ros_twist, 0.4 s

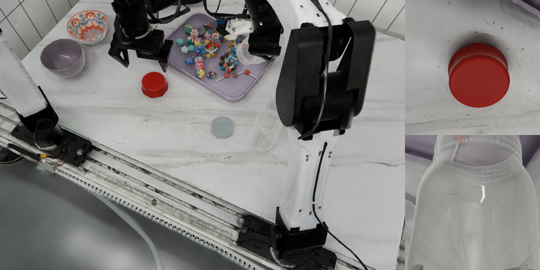R 399 -107 152, 33 -23 -92, 94 21 28, 72. L 250 163 102, -2 -1 -100, 26 -97 0, 93. Camera -134 -173 681, 41 19 -89, 42 -91 0

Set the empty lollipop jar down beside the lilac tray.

right_twist: {linear: {x: -0.033, y: 0.017, z: 0.043}, angular: {x: 0.48, y: 0.05, z: 0.05}}
right_gripper: {position: 0.062}
left_twist: {linear: {x: 0.003, y: -0.018, z: 0.047}, angular: {x: -0.21, y: -0.29, z: -0.33}}
left_gripper: {position: 0.093}
